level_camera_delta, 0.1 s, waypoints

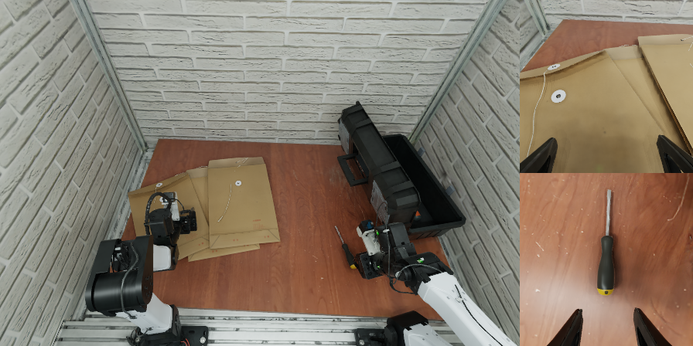R 319 803 316, -13 90 42, 96 2 27, 48. L -271 830 497, -6 46 89, 100 0 6, 94. Camera 889, 1 78 63, 100 -1 0

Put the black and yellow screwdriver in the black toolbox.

R493495526508505498501 L500500500500500500501
